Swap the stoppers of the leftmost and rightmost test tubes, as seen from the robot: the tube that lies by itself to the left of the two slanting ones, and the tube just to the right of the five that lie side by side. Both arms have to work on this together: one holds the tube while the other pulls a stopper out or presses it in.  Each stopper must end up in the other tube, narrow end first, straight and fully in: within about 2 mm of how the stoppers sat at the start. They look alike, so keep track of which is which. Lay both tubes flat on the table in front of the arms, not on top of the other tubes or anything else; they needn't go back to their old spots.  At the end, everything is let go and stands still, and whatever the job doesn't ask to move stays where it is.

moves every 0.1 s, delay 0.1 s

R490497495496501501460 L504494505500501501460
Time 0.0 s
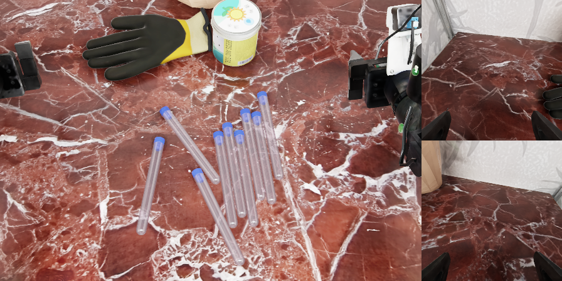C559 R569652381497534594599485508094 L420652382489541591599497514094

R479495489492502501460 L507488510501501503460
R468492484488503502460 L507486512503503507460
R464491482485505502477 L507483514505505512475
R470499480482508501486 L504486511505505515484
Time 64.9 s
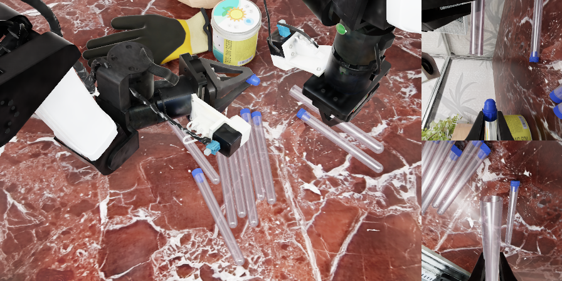C559 R544648348500600500566500575014 L517652368591512540493599487014

L516480497512502495490
L513481497510500495490
L514483496508499495490
L514485497506499496490
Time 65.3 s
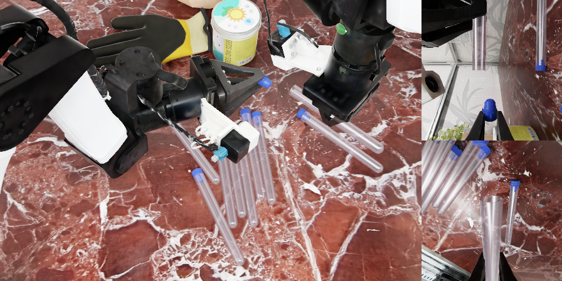C559 R544648348500600500566500575014 L521650366593508537494600493014

L513486499506498496490
L511486501505497496490
L508486503505496497490
L506487505505496497490
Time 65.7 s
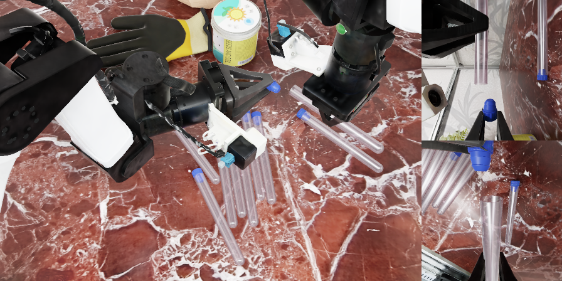C559 R544648348500600500566500575014 L523650364593507535495600495014

L504487506505497497490
L504487505505497497490
L504487505505497497490
L504487505505497497490
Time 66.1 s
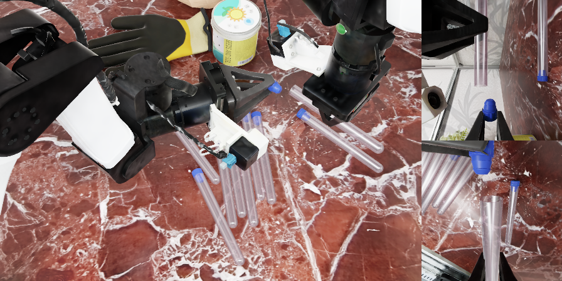C559 R544648348500600500566500575014 L524650364593507536494600495014

L504488504504497497490
L503490503503498497490
L501494501
L500496501
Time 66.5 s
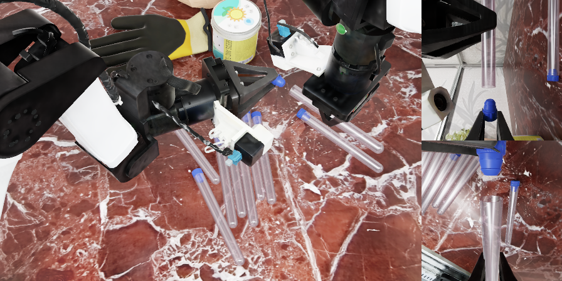C559 R544648348500600500566500575014 L525647365592504538497600498014

hold
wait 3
L502502497
L504503495
L504504495
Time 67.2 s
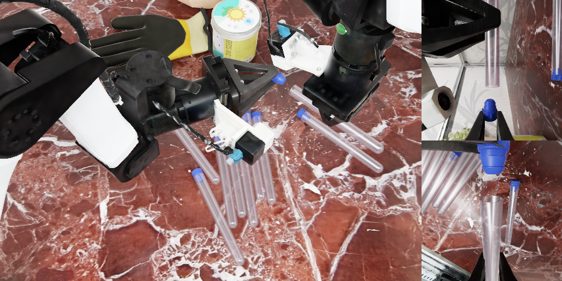C559 R544648348500600500566500575014 L525646365592502539498600499014

L502504496
L500505499
L499505500
L500505499
